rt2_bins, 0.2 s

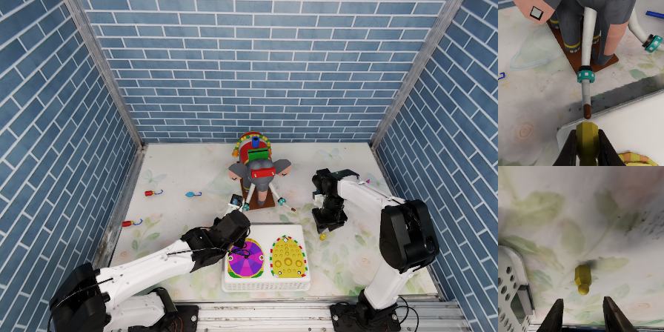R 267 -226 59, -17 -3 -99, 18 -98 0, 38. L 250 89 142, 71 -24 -67, -32 -95 0, 19. Camera -123 63 882, 64 -2 -77, -1 -100 1

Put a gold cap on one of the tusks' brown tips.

0 128 128 128 128 128 129 152 132 125 126 128 127 128 218
